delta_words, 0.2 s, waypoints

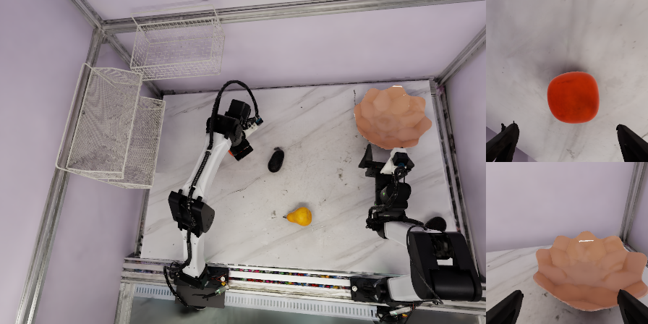R 322 854 273, 16 10 98, 98 6 -16, 93. L -175 872 337, -14 97 19, 55 24 -80, 93. Camera 977, -16 95 28, 99 16 0

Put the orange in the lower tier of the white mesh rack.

L left 1 down 3 near 8 tipnear 2 cw 1 tipleft 1
